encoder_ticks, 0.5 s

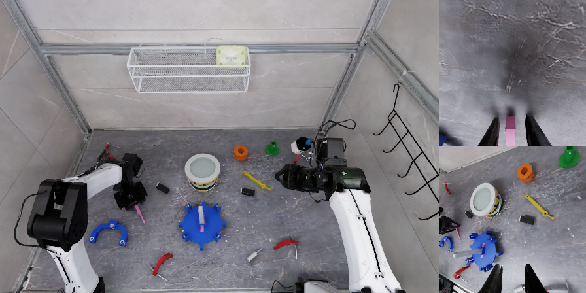R joints -4 69 71 -57 -28 7, 298 -250 252, 53 42 -73, 9 -89 -45, 25. L joints -9 109 69 -49 -1 -41, 336 258 13, 2 1 -100, 54 -84 1, 27. Camera -120 -51 885, 65 -1 -76, -2 -100 0
2006,2829,2856,1396,1734,2124,25,1948,3285,2834,1494,2038,1580,27

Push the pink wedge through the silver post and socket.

2006,2829,2856,1397,1734,2124,26,1949,3284,2827,1492,2039,1579,17
